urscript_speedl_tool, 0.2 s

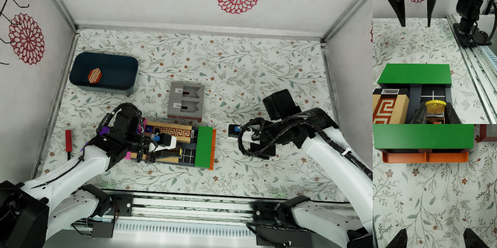R 209 668 174, -33 94 4, 12 0 99, 67. L -20 674 147, 92 38 -11, -12 -1 -99, 21. Camera 800, 2 94 34, 100 -2 0

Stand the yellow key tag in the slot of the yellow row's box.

speedl(in_tool([0.000, 0.000, 0.000, 0.00, 0.00, 0.00]), a=5) # right
rq_move(73) # right
speedl(in_tool([0.000, 0.003, 0.003, -0.01, 0.01, 0.00]), a=5) # left
rq_move(238) # left
